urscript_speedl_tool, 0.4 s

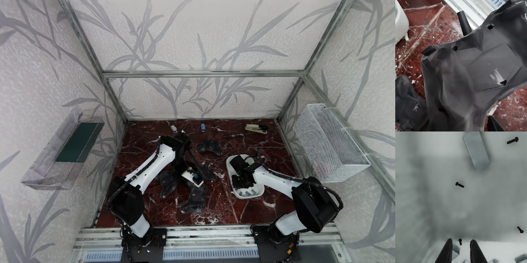R 232 886 324, -1 99 14, 100 0 6, 17. L -27 738 278, 41 85 -34, -66 2 -75, 52. Camera 912, 0 79 62, 100 0 0

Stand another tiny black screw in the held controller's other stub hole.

speedl(in_tool([0.008, -0.007, 0.016, 0.05, 0.05, -0.23]), a=5) # right
rq_move(190) # right
speedl(in_tool([0.000, 0.000, 0.000, 0.00, 0.00, 0.00]), a=5) # left
rq_move(224) # left
